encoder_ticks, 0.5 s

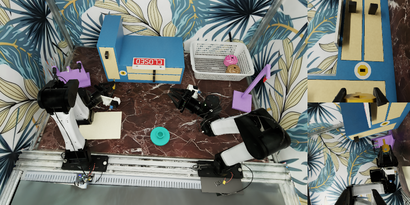R joints 25 84 16 72 -33 106, 285 -69 188, 53 85 5, -19 18 -97, 26. L joints 6 111 20 88 46 87, 370 222 100, 76 -64 -5, -10 -5 -99, 32. Camera -173 6 848, 52 0 -86, 4 -100 2
2334,3001,2236,2863,1676,3251,26,2117,3312,2272,3054,2575,3039,32

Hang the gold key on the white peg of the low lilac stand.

2334,3001,2236,2863,1676,3251,26,2158,3127,2176,2974,2454,2809,0
